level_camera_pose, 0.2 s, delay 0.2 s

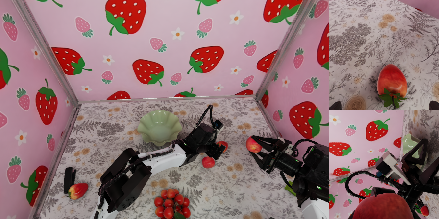R 307 552 322, -63 18 75, -9 95 -31, 51. L 217 695 423, 67 55 50, 64 -7 -77, 91. Camera 804, -1 75 67, 100 2 0
R577638331437518575491595469051 L554674356567555550564493423091

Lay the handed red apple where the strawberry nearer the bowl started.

R563637343430511570497598481040 L531650349579522558561478424092
